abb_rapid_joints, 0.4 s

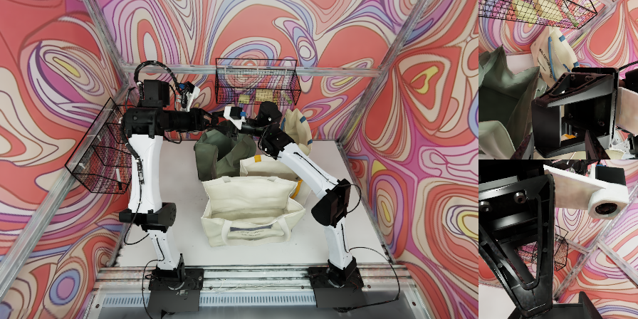R joints 37 125 129 3 -44 -25, 409 151 446, 16 98 10, 85 -19 50, 42. L joints -4 109 152 -83 44 -8, 388 163 456, 50 -73 -47, -47 -68 56, 43. Camera -119 80 886, 63 -2 -78, -1 -100 1
T_ROB_R: MoveAbsJ [37.4,124.6,129.1,3.2,-43.6,-24.5], vmax, fine, tool0;
T_ROB_R: g_MoveTo 42.4;
T_ROB_L: MoveAbsJ [-4.1,109.1,151.5,-82.7,44.1,-8.1], vmax, fine, tool0;
T_ROB_L: g_MoveTo 43.5;

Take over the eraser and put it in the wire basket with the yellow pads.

T_ROB_R: MoveAbsJ [34.3,122.2,124.7,8.1,-38.7,-20.6], vmax, fine, tool0;
T_ROB_R: g_MoveTo 38.6;
T_ROB_L: MoveAbsJ [2.0,104.0,150.2,-88.1,39.7,-7.8], vmax, fine, tool0;
T_ROB_L: g_MoveTo 43.4;
